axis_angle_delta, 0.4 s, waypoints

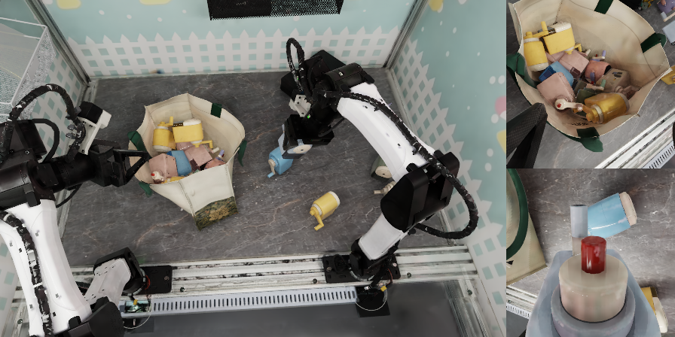R 276 -140 203, 4 29 -96, 16 -95 -28, 56. L 202 238 322, 61 -62 -50, -52 -78 34, 92. Camera -158 1 873, 49 -3 -87, -6 -100 0

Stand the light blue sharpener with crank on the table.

right position: 1.2 -5.6 -10.0; rotation: -0.97 0.17 0.20 18.0; gripper: 1.5
left position: 0.1 1.8 -1.8; rotation: -0.32 0.44 0.84 8.9; gripper: 9.2
